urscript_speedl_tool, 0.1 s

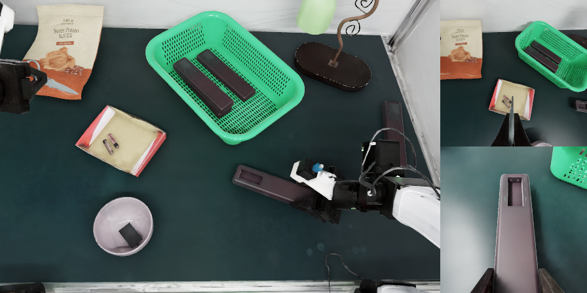R 209 685 247, -66 70 26, 36 0 93, 47. L -267 425 338, 29 66 70, 96 -18 -23, 4. Camera 728, 4 88 47, 100 -5 0

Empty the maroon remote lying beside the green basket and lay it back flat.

speedl(in_tool([-0.003, 0.000, 0.005, 0.00, 0.00, 0.00]), a=5) # right
rq_move(253) # right
speedl(in_tool([0.000, 0.000, 0.000, 0.00, 0.00, 0.00]), a=5) # left
rq_move(255) # left
